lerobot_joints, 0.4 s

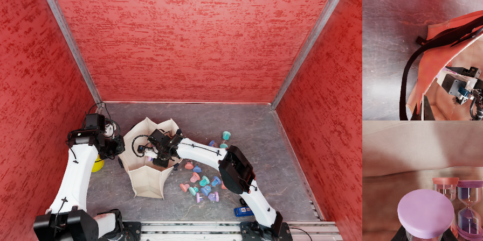R joints 56 133 110 -43 -4 -25, 302 158 65, 19 38 -91, 98 -15 14, 35. L joints 9 71 67 -63 17 -12, 278 294 206, 41 -24 -88, 20 -92 34, 2. Camera -120 58 888, 63 -2 -77, 0 -100 2
{"right_j1.pos": 55.8, "right_j2.pos": 132.9, "right_j3.pos": 110.4, "right_j4.pos": -42.7, "right_j5.pos": -4.1, "right_j6.pos": -25.4, "right_grip.pos": 37, "left_j1.pos": 8.7, "left_j2.pos": 70.8, "left_j3.pos": 67.0, "left_j4.pos": -63.0, "left_j5.pos": 17.4, "left_j6.pos": -11.5, "left_grip.pos": 2}

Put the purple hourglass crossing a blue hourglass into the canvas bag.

{"right_j1.pos": 56.3, "right_j2.pos": 134.2, "right_j3.pos": 108.0, "right_j4.pos": -37.0, "right_j5.pos": -3.7, "right_j6.pos": -23.0, "right_grip.pos": 33, "left_j1.pos": 8.7, "left_j2.pos": 70.8, "left_j3.pos": 67.0, "left_j4.pos": -63.0, "left_j5.pos": 17.4, "left_j6.pos": -11.5, "left_grip.pos": 0}
